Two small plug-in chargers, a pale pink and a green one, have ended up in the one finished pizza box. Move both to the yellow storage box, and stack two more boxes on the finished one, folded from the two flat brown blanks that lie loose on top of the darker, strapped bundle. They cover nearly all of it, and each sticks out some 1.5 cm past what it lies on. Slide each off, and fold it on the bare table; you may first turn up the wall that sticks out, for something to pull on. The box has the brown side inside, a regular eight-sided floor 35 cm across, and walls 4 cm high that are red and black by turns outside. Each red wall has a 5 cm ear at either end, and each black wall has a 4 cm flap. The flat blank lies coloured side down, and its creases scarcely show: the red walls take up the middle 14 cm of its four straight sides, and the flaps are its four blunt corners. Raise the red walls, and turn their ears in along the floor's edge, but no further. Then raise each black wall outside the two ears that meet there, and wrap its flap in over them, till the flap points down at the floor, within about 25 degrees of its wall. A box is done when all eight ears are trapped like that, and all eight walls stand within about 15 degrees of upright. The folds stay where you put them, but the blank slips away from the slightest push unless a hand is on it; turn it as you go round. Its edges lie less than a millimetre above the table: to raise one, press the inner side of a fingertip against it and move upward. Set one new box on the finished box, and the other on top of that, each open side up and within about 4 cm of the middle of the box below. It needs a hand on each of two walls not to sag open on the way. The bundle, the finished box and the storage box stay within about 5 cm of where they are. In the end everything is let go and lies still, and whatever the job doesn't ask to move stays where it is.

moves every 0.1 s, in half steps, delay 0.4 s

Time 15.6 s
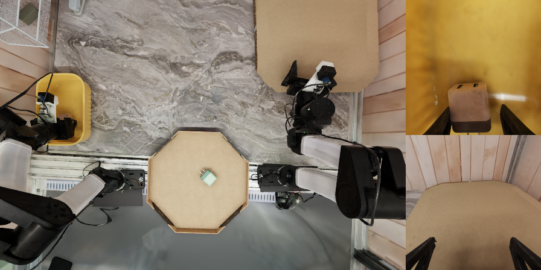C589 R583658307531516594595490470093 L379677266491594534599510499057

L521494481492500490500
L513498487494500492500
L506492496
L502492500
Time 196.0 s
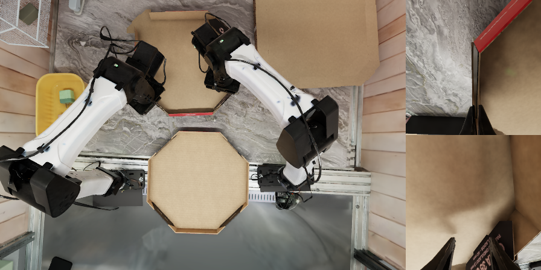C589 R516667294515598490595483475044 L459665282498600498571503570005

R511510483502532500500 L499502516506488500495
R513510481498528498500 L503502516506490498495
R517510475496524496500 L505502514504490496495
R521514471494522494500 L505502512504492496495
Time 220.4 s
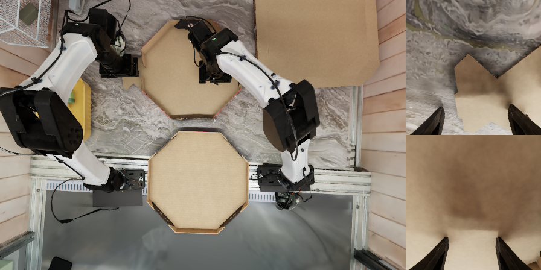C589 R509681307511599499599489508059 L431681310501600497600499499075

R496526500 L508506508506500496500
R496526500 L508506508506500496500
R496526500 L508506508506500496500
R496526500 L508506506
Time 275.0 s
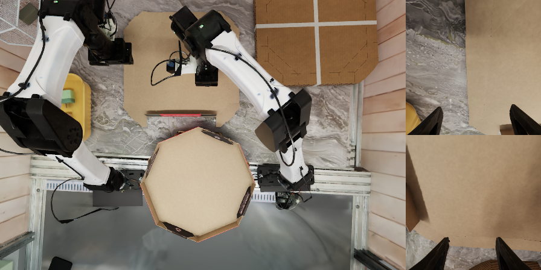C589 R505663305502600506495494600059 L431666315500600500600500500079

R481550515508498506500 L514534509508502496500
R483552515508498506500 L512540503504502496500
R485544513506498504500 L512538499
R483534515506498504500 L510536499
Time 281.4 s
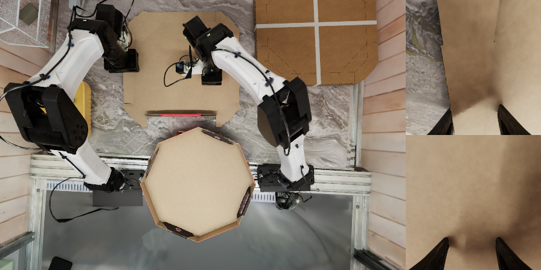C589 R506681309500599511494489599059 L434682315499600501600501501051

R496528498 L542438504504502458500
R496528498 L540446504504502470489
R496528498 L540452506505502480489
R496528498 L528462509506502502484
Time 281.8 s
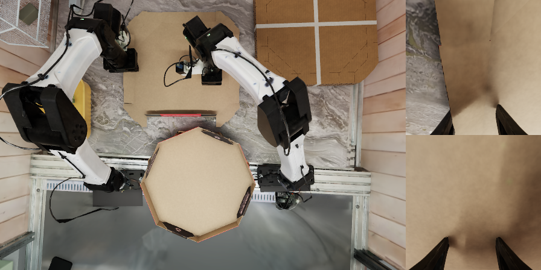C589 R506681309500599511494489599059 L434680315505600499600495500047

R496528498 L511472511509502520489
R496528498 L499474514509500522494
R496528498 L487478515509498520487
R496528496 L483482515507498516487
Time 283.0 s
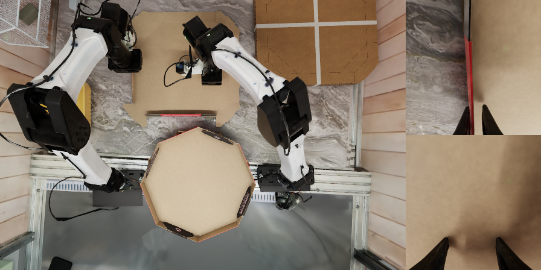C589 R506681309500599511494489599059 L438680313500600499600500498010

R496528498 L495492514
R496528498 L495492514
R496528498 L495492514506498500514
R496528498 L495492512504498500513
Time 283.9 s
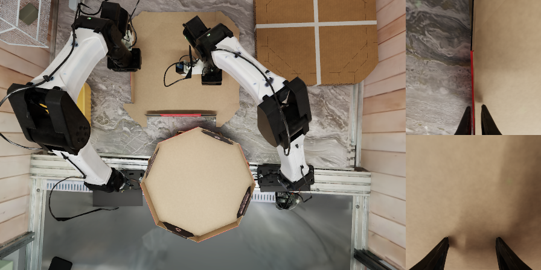C589 R506681309500599511494489599059 L438680315498600501600502498013

R496528496 L496496498
R496528498 L496498496
R496528498 L496500494
R496528498 L496500496
R496528498
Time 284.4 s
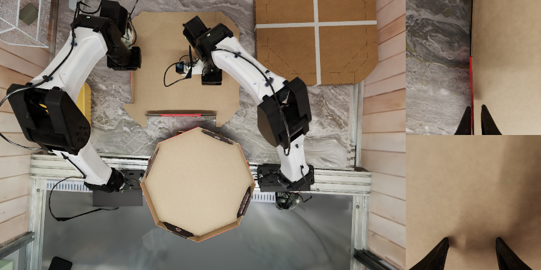C589 R506681309500599511494489599059 L438679316499600502600501498013

R496528496
R496528498
R496528498
R496528498
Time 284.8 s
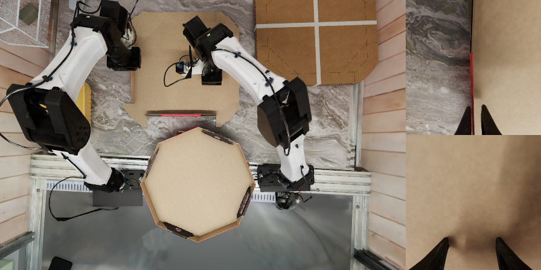C589 R506681309500599511494489599059 L438679315498600501600502498013

R496528498
R496528496
R496528496
R496494498496502508500 L500460500500488500500
R494460498497506516500 L500422500500474500500
R477464515497506522500 L500396500502466500500
R458466534497508528500 L500390494500464500500
R448468545499508528500 L497402484498468500500
R449472553499510526500 L488430453498468500487
R457476550497512524500 L478462423498466500487
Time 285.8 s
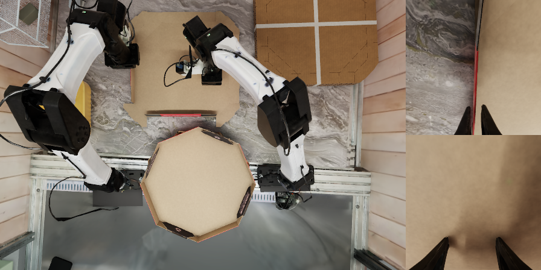C589 R505681309499600510494490599059 L438672317498600502600502506013

R462476544497512522500 L475480411498468500500
R477478527497510518500 L474488417502468500500
R493484510497508512500 L476494429508468500500
R500486504496506508500 L479498437508470500500
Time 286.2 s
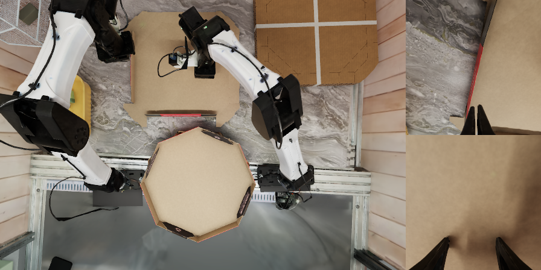C589 R497680317488599511496488599059 L437662313498600500598502522000

R500490504498506508500 L479498437510468499500
R500494504498506506500 L477498437510468499500
R502496504498506506500 L479500437508470500500
R502500502498506506500 L486518463508468500500
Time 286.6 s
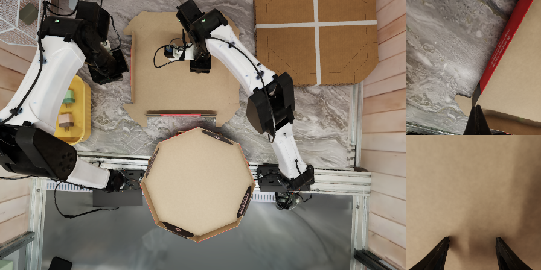C589 R494680320483598511499489599059 L432662298497600496593504537000

R502502502498506506500 L495536488508470500500
R502506502498506506500 L500548502506470500500
R502506502498506504500 L500536506506478500500
R502508502498506504500 L500534508506482500500
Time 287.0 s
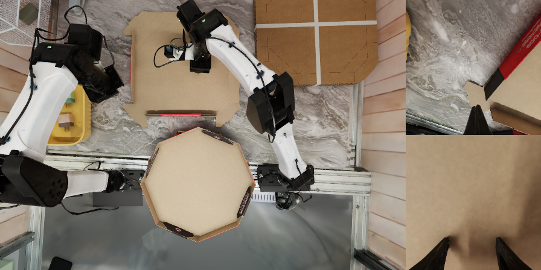C589 R494680320483598511499489599059 L429663288497600497586504550000

R502510502498506502500 L500534506504484500500
R504510504498506502500 L500536500502484500500
R504512504498506502500 L500534500500486500500
R504512504498506502500 L500530498500488500500
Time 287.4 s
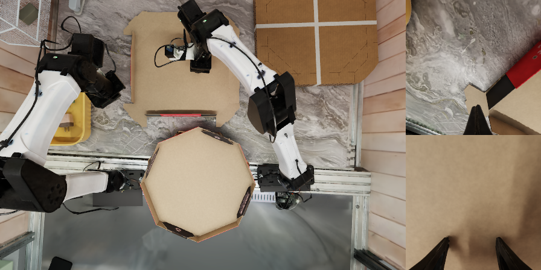C589 R494680320482598511499489599059 L429668288497600500580502560000

R502512502498506502500 L500528498500488500500
R502514502498506502500 L500528496500488500500
R504516504498506502500 L500528496500490500500
R504516504498506502500 L500522496500492500500
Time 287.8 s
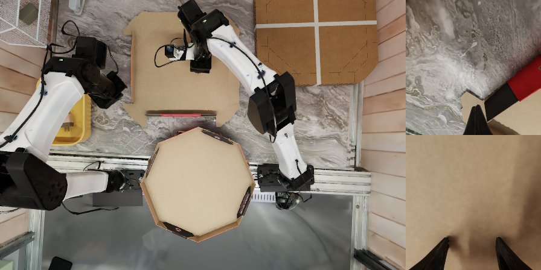C589 R494680320482598511499489599059 L429672288497600500576502565000

R504514504498506502500 L500516496
R504514504498506502500 L500512494
R504516504498506502500 L500510494
R502516502498506502500 L500510492
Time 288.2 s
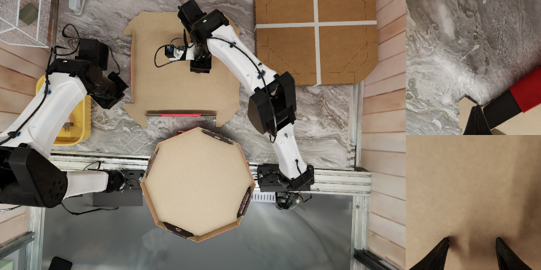C589 R494680320482598511499489599059 L429675289497600500573502569000

R502514502498506502500 L500508492
R504516504498506502500 L500506496
R504516504498506502500
R504516504498506502500
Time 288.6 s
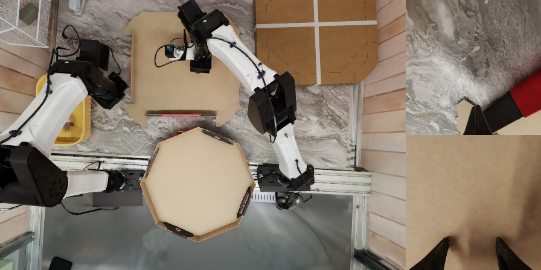C589 R494680320482598511499489599059 L429676288497600500572502570000

R502516502498506502500
R504516504498506502500
R504516504498506502500
R504516504498506502500
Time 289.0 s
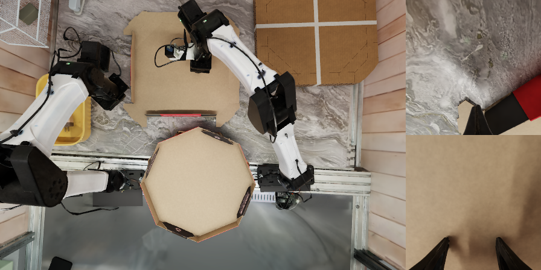C589 R494680320481598511499489599059 L429676288497600500572502570000

R500522498498506502500 L530504502
R496530494498506502500 L558508505
R498530496498506502500 L578506504
R500530498496506500500 L588498506
R498530498496504500500 L567490511
R498530498496504500500 L549486512506496500500
R500530498496504500500 L526488509
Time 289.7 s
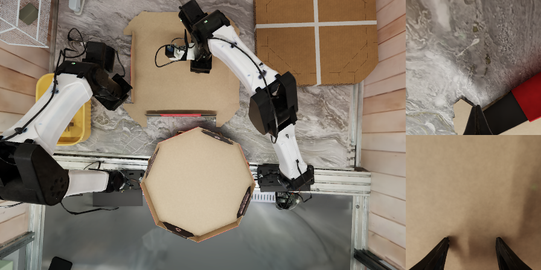C589 R494680320480597512500488599059 L434678287497600498572504569000

R498530498496504500500 L516488507
R500530498496504500500 L512488505
R498530498496504500500 L510488505
R498530498496504500500 L491478484
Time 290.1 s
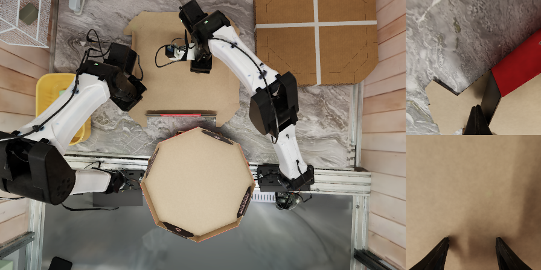C589 R494680320480597512500488599059 L443678287497600499572503570000

R500530498496504500500 L472468463
R500530498496504500500 L455458444
R498530498496504500500 L464460458
R500530498496504500500 L477472447
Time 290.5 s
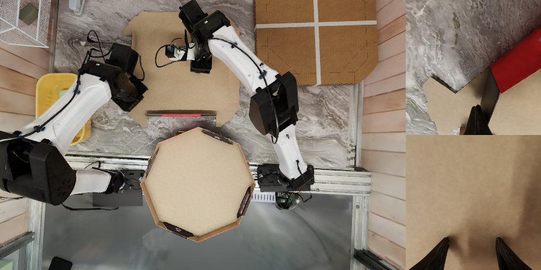C589 R494680320480597512500488599059 L443678287497600498571503571000

R498530498496504500500 L488488428500506500500
R498530498496504500500 L489494408498506500500
R498530498496504500500 L516488419
R498530498496504500500 L547488434
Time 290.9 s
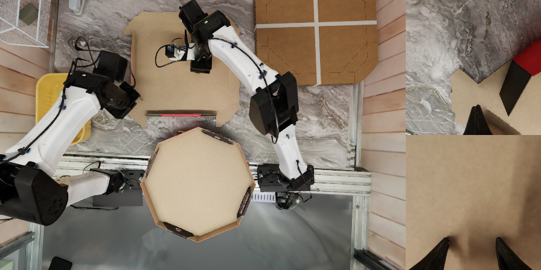C589 R494680320480597512500488599059 L438674280498600501570501571000

R500530498496504500500 L567494437
R500530498496506500500 L548496454
R498530498496504500500 L548506467500494500500
R498530498496504500500 L559516477502492500500
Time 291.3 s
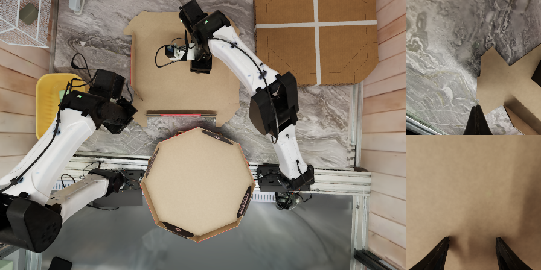C589 R494680320480597512500488599059 L439674267498600500572501569000

R500530498496504500500 L571524478
R500530498496504500500 L551522517
R500530498496504500500 L525514559502492500500
R498530498496504500500 L513502591504494498500
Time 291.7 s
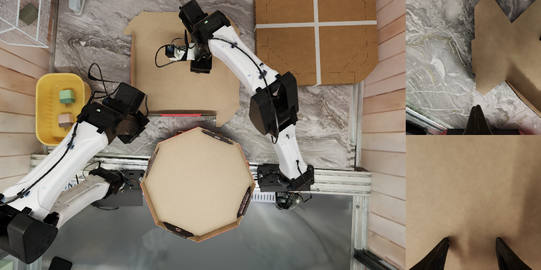C589 R494680320480597512500488599059 L448675260498600500573502568000

R500530498496504500500 L512492581508498496500
R500530498496504500500 L510488574508504496500
R498530498496504500500 L503490568506506498500
R498530498496504500500 L501486564504506498500
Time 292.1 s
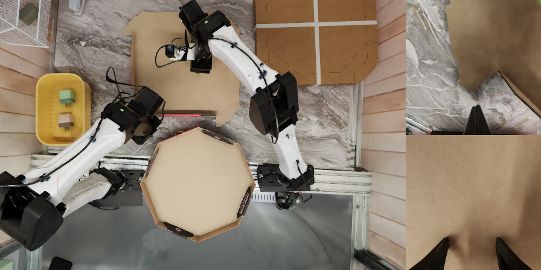C589 R494680320480597512500488599059 L453680264495600496571506571000

R498530498496504500500 L499482550504506498500
R500530498496504500500 L499480528502508498500
R500530498496504500500 L501480512500508500500
R500530498496504500500 L500486504
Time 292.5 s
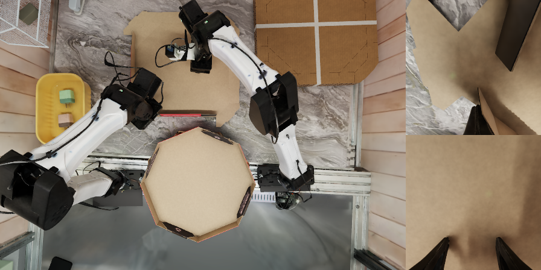C589 R494680320480597512500488599059 L453680275497600499569503572000

R500530498496504500500 L498490502
R498530498496504500500 L475480487502504498500
R498530498496504500500 L453470472504504496500
R498530498496504500500 L438462461506504494500
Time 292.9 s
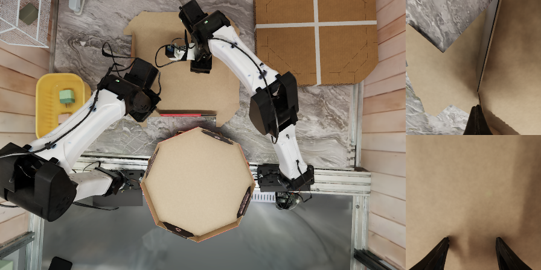C589 R494680320480597512500488599059 L453678279498600500571502571000

R500530498496504500500 L442474471508506494540
R498530498496504500500 L453494482506508494540
R498530498496504500500 L469508490502508494531
R500530498496504500500 L488516499502508494538
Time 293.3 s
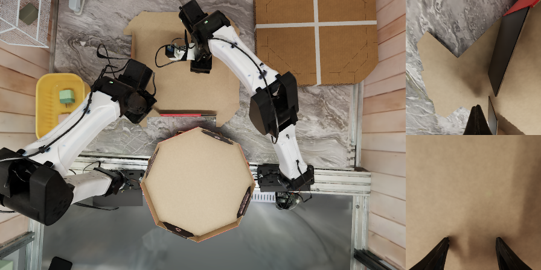C589 R494680320480597512500488599059 L447676276498600501570501572000

R500530498496504500500 L505514510506508494535
R500530498496504500500 L511512511506508494518
R498530498496504500500 L508514510504506496500
R498530498496504500500 L508516506502506496500
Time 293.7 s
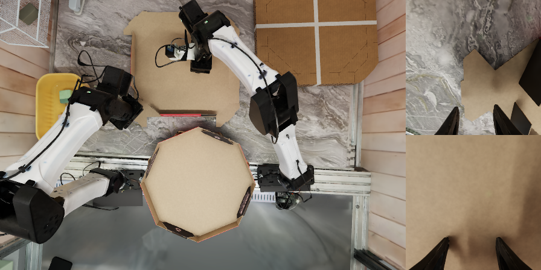C589 R494680320480597512500488599059 L439677273498600501569500572057

R500530498496504500500 L508516504502504496500
R500530498496504500500 L508518502502504496500
R498530498496504500500 L508516504502504496500
R500530498496504500500 L508514504502504496500
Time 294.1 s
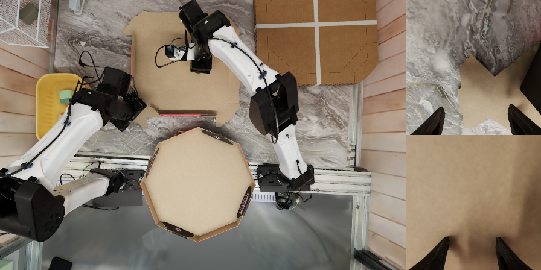C589 R494680320480597512500488599059 L439679274499600503570498571075

R500530498496504500500 L508508504502504496500
R500530498496504500500 L508504504502504496500
R498530498496504500500 L508504504502504496500
R498530498496504500500 L508504504502504496500
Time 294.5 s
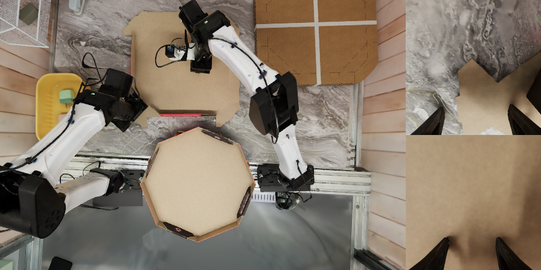C589 R494680320480597512500488599059 L439682274499600503571498571075

R500530498496504500500 L508506504502504496500
R500530498496504500500 L508504504502504496500
R500530498496504500500 L508504504502504496500
R498530498496504500500 L508504504502504496500
R500530498496504500500 L508504504502504496500
R500530498496504500500 L508504504502504496500
R498530498496504500500 L508506504502504496500
R500530498496504500500 L508504504502504496500
R500530498496504500500 L508504504502504496500
R496530494496504500500 L508502508502504496500
R494530492496504500500 L510500509502504496500
R494530492496504500500 L515502513
R494530492496504500500 L517504517
R494530492496504500500 L517506517500504498495
R494530492496504500500 L515508515500504498495
R494530492496504500500 L513508515502502498492
R494530492496504500500 L513508513502502500495
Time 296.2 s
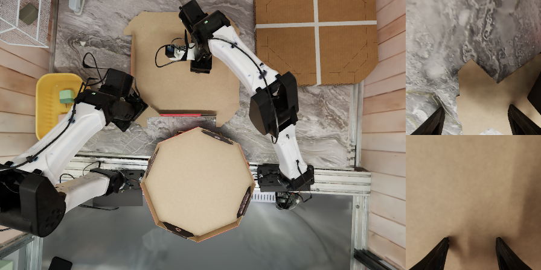C589 R494680320480597512500488599059 L439682274499600502571499571075

R494530492496504500500 L511508513502502500491
R494530492496504500500 L511508513502502500494
R494530492496504500500 L511508511502502502491
R494530492496504500500 L509508512500502502494
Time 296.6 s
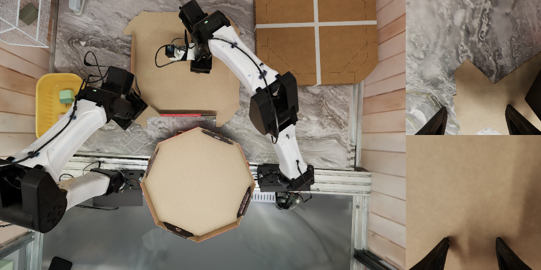C589 R494680320480597512500488599059 L440682275500600501571500571066

R494530492496504500500 L506508508500502502491
R494530492496504500500 L504510506500502502493
R494530492496504500500 L504510506496502506493
R494530492496504500500 L506508506493502510500
